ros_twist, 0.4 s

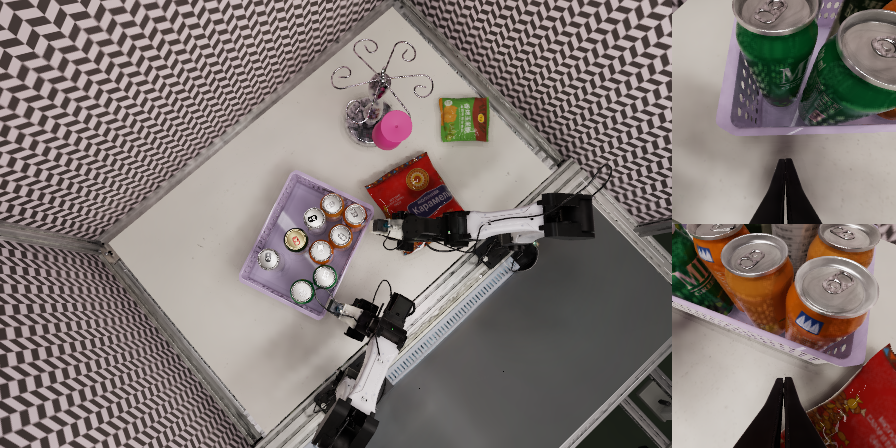R 249 -35 66, 53 51 -68, 70 -71 1, 0. L 164 182 60, 64 24 -73, 37 -93 1, 0. Camera 210 164 1382, 10 -9 -99, -66 -75 0

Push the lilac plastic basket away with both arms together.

right_twist: {linear: {x: -0.012, y: 0.029, z: -0.031}, angular: {x: 0.00, y: 0.01, z: 0.02}}
right_gripper: {position: 0.000}
left_twist: {linear: {x: 0.002, y: -0.003, z: -0.003}, angular: {x: -0.02, y: 0.00, z: 0.01}}
left_gripper: {position: 0.000}
